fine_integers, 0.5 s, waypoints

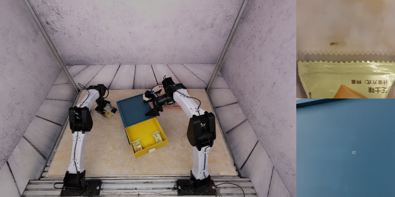R 375 -44 235, -8 85 -51, 99 12 4, 86. L 497 272 17, -2 -6 -100, -91 41 0, 48. Camera -126 -58 892, 66 0 -75, 0 -100 -1
37543,-4365,23486,-14712,-16946,-8733,8600,49654,27187,1714,16772,-25929,579,4773

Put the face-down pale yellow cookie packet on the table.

37489,-5059,20557,-15522,-16804,-7736,8600,47259,26846,8480,16332,-26778,1570,6292
